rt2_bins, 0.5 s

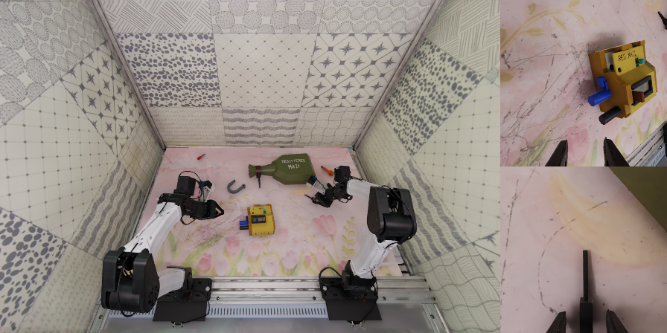R 375 -262 21, 29 39 -87, 80 -61 -1, 32. L 248 188 127, 24 -61 -76, -18 -80 58, 30. Camera -128 62 882, 63 0 -77, 0 -100 0

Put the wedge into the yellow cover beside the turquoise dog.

0 128 128 128 128 128 128 255 128 128 128 128 128 128 171
